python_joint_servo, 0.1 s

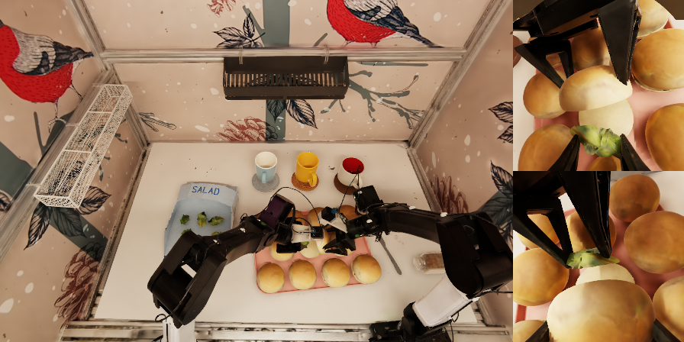R joints 10 96 45 -22 -49 -55, 275 -128 62, 4 77 -63, 96 -21 -20, 70. L joints -44 107 64 -10 26 53, 276 -62 75, 7 -67 -74, -95 17 -25, 38. Camera -74 108 897, 61 -5 -79, -10 -99 -1
right.servo_j([0.173, 1.683, 0.784, -0.388, -0.848, -0.960])
right.gripper.move(0.070)
left.servo_j([-0.767, 1.875, 1.110, -0.167, 0.456, 0.927])
left.gripper.move(0.038)

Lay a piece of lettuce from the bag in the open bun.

right.gripper.move(0.068)
left.servo_j([-0.794, 1.976, 1.127, -0.073, 0.428, 0.894])
left.gripper.move(0.037)
